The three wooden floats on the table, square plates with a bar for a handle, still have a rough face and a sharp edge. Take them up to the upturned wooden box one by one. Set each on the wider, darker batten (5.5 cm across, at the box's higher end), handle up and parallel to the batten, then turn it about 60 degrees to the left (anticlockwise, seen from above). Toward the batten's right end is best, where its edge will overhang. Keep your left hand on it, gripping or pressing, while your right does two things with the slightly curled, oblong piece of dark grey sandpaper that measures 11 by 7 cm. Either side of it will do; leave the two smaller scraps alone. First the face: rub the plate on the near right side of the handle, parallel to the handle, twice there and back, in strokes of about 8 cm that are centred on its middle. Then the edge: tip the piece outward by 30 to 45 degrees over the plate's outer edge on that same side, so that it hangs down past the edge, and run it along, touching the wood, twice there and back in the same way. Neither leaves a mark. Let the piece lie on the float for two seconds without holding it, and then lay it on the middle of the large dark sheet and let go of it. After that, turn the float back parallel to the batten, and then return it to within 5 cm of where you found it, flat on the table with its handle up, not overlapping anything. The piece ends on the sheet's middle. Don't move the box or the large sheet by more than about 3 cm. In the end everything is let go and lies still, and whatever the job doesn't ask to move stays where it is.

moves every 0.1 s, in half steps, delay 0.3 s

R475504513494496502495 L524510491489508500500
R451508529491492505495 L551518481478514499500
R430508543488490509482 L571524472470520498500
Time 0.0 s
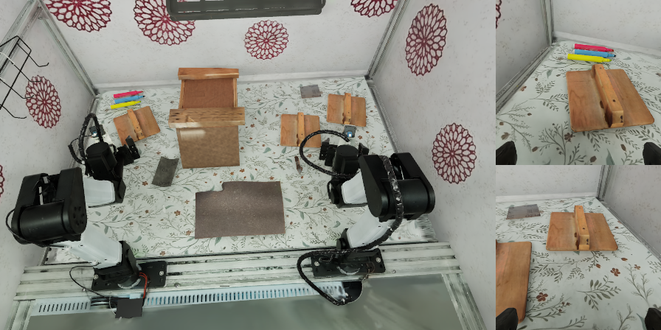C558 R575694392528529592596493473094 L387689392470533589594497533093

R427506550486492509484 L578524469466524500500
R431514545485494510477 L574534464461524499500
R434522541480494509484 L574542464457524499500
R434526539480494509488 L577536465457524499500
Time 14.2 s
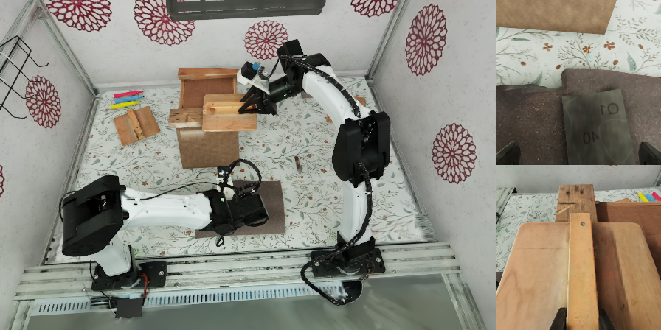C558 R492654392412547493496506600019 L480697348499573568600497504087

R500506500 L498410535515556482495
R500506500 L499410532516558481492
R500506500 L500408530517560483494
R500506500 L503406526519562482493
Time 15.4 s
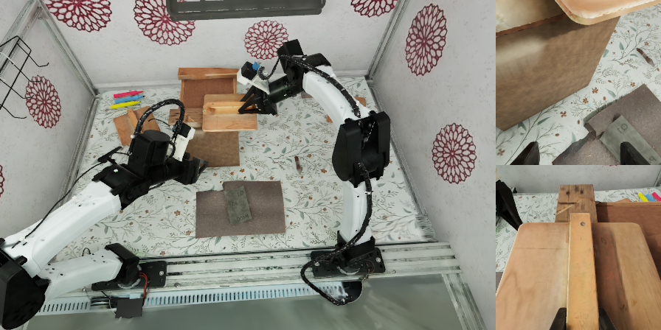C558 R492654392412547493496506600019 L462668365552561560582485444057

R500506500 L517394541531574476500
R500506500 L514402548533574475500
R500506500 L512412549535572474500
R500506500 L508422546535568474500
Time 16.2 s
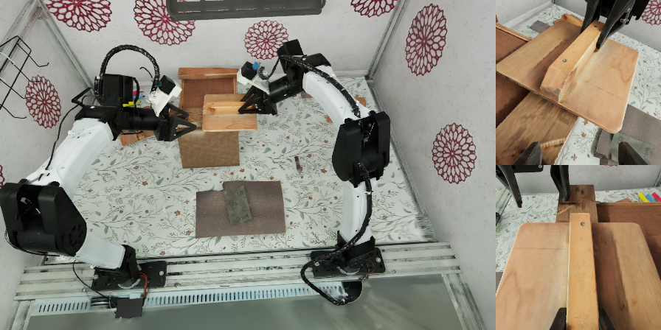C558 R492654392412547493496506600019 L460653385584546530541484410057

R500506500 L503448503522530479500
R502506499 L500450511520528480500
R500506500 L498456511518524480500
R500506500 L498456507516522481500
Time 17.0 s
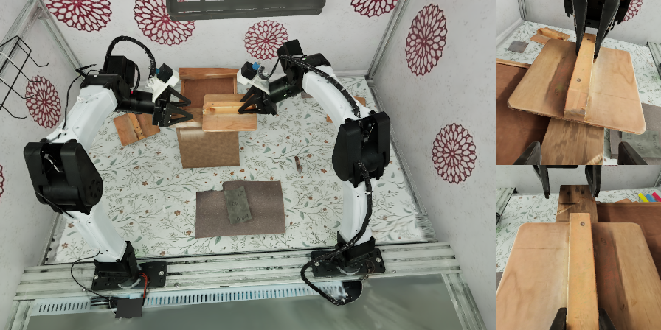C558 R492654392412547493496506600019 L460651392591540513518490402057

R502506499 L500458496510510481500
R503506501 L502456493510506481500
R501506502 L501454497510506481500
R500506500 L500454500512504481500
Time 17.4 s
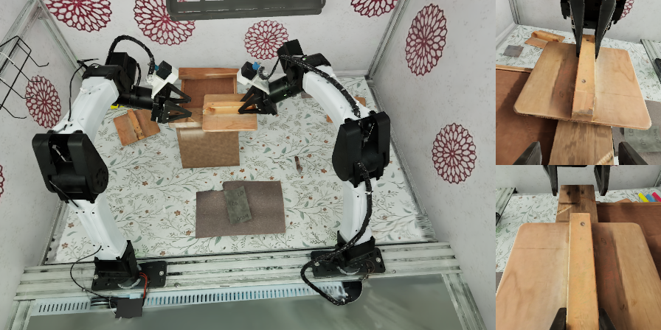C558 R492654392412547493496506600019 L459651393591540508513491401057

R502506499 L501454502512504481500
R502506499 L501460502511504483500
R500506500 L503466501510504486500
R501506502 L504474500507502489500
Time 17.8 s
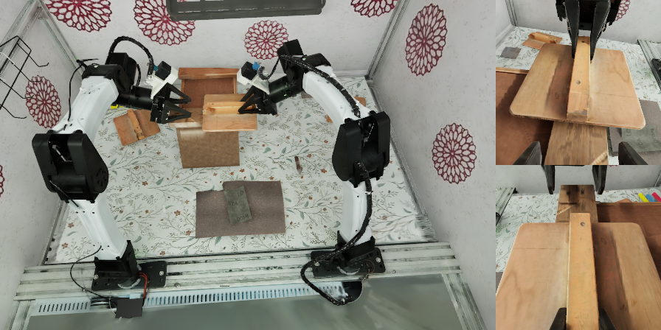C558 R492654392412547493496506600019 L459649392592537508512491401057

R502506499 L504488499502502493500
R503506501
R500506500
R500506500
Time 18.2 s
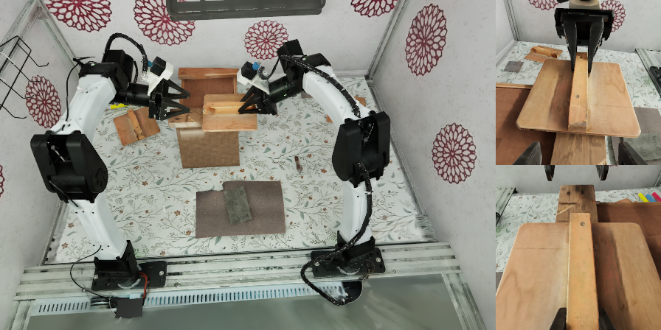C558 R492654392412547493496506600019 L460645393595531508510495401057

R500506500
R502506499
R503506501 L498504501
R500506500 L498504501
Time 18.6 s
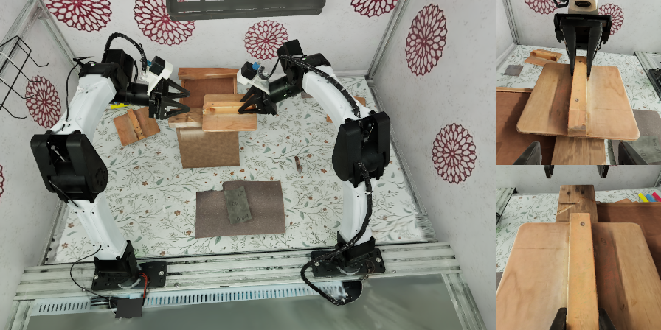C558 R492654392412547493496506600019 L460645393595530508510495401057

R503506501
R503506501
R500506500
R500506500 L524510502
R502506499 L546516504499504503500
R500506500 L542516504
R503506501 L549514501503504503495
R502506499 L544520505501502504495
R500506500 L543524506
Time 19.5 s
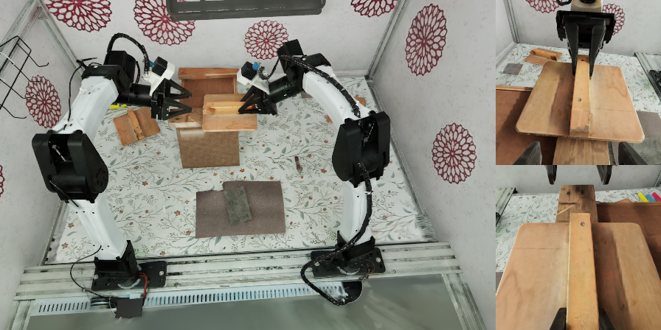C558 R492654392412547493496506600019 L463646393595530506508494401057

R500506500 L536512504506502504500
R503506501 L527516505507500506500
R500506500 L521518505507500506500
R500506500 L518524504505498507500
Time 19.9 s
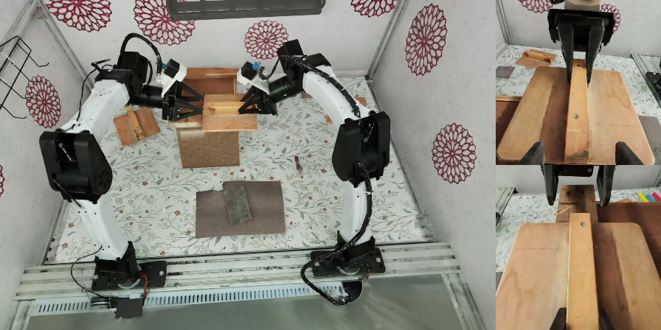C558 R492654392412547493496506600019 L469649393596529503506492401052

R502506499 L520524501504500505500
R503506501 L520526501504500505500
R502506499 L518522502505500507500
R500506500 L518522502505500507500
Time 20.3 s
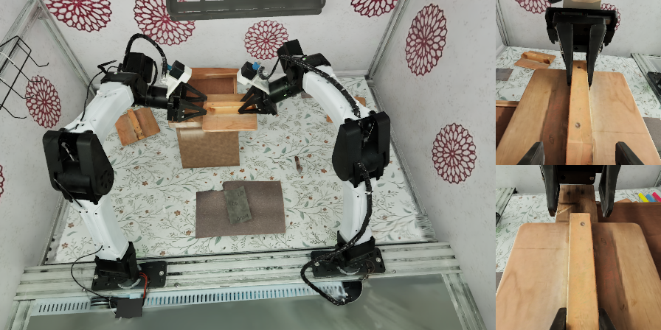C558 R492654392412547493496506600019 L471651394596529503506492400052

R500506500 L516520503505498507500
R502506499 L513520501502498506500
R500506500 L509516501502498506500
R502506499 L509510501505498507500
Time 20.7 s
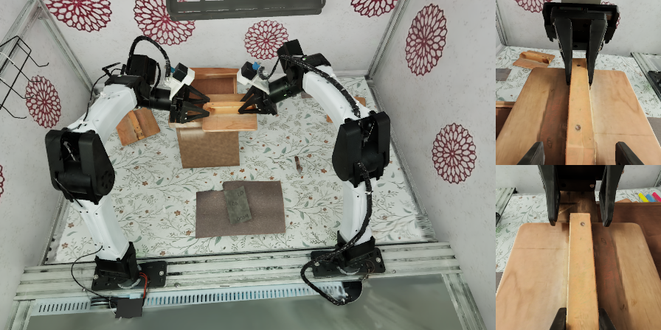C558 R492654392412547493496506600019 L473652394596529503505493400052

R502506499 L509510501505498507500
R502506499 L509510501505498507500
R500506500 L506506500
R500506500 L504506499
